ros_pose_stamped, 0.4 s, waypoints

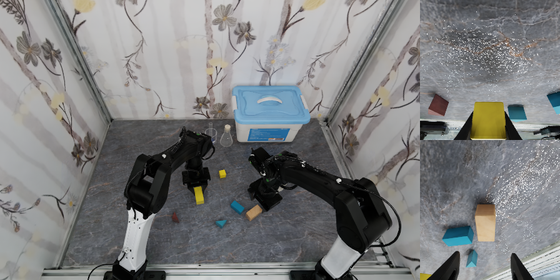R 242 -122 85, -11 14 -98, -82 -57 1, 55. L 304 104 65, -32 -8 -94, 18 -98 2, 29. Camera -124 61 905, 63 0 -77, 0 -100 0
right_pose: {position: {x: 0.2417, y: -0.1217, z: 0.0847}, orientation: {x: -0.883, y: 0.461, z: 0.081, w: 0.038}}
right_gripper: {position: 0.0552}
left_pose: {position: {x: 0.3037, y: 0.1041, z: 0.0650}, orientation: {x: 0.982, y: 0.088, z: -0.164, w: 0.027}}
left_gripper: {position: 0.0292}

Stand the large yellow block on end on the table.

right_gripper: {position: 0.0548}
left_pose: {position: {x: 0.3033, y: 0.0931, z: 0.0989}, orientation: {x: 0.990, y: -0.026, z: -0.056, w: 0.127}}
left_gripper: {position: 0.0223}
